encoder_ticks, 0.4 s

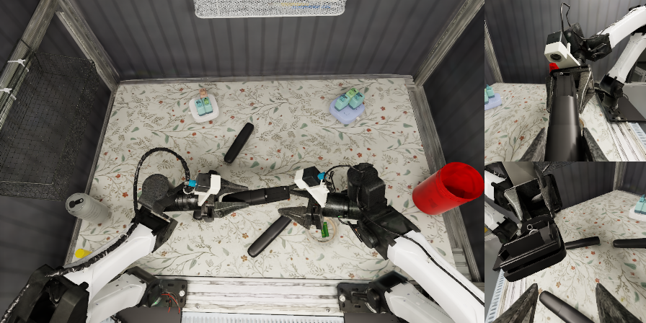R joints 24 60 31 0 -50 -8, 209 -64 200, 18 94 -30, 93 -26 -25, 57. L joints -26 70 24 49 62 -2, 204 41 241, 4 -100 2, -100 -4 -1, 32. Camera -1 -3 868, 42 7 -90, 2 -100 -6
2324,2725,2405,2052,1482,1957,57,1755,2850,2325,2610,2750,2023,32

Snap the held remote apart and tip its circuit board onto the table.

2321,2869,2352,2524,1309,2028,58,1755,2850,2325,2610,2750,2023,0
